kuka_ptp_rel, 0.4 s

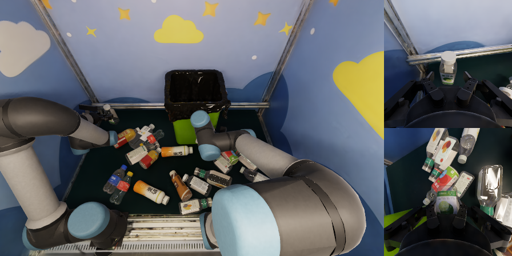R joints -170 -97 135 -133 -110 118, 362 -193 126, 14 -33 -93, -93 29 -24, 51. L joints -169 -60 124 -207 -107 12, 609 479 116, 80 -15 -58, -18 -98 0, 80. Camera -130 -64 880, 64 -1 -77, 0 -100 1

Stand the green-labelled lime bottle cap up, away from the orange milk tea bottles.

R: PTP_REL {A1 -13.53, A2 -5.52, A3 6.34, A4 -12.60, A5 3.12, A6 2.95}
R: GRIP(11.6)
L: GRIP(79.7)
